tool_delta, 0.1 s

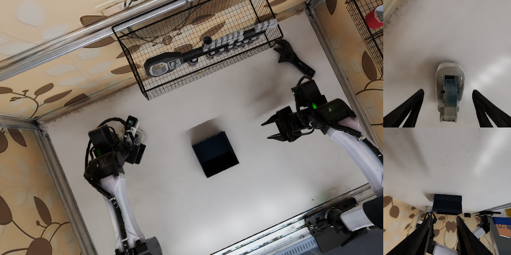R 258 862 42, -57 80 -21, 40 4 -92, 41. L -215 919 0, 9 96 27, 93 1 -36, 83. Camera 976, 0 100 6, 100 0 0

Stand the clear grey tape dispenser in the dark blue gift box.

R500500500500500500499 L497503520499499500501
